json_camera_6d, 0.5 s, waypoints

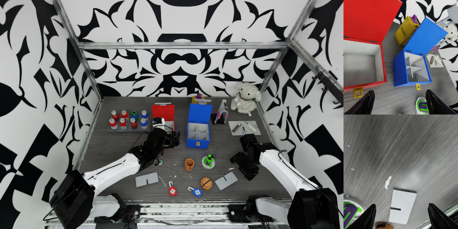R 344 280 844, -3 59 81, 59 66 -46, 72. L 0 101 833, 44 -29 85, 84 -19 -51, 72. Camera 892, 1 -63 -78
{"right": {"position": [0.344, 0.280, 0.844], "rotation": [0.806, -0.465, 0.366, 0.591, 0.663, -0.459], "gripper": 0.072}, "left": {"position": [0.000, 0.101, 0.833], "rotation": [-0.308, -0.939, -0.155, 0.841, -0.192, -0.505], "gripper": 0.072}}

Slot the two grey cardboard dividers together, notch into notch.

{"right": {"position": [0.332, 0.296, 0.840], "rotation": [0.890, -0.286, 0.354, 0.447, 0.698, -0.560], "gripper": 0.072}, "left": {"position": [-0.044, 0.163, 0.827], "rotation": [0.167, -0.982, -0.091, 0.829, 0.190, -0.526], "gripper": 0.072}}
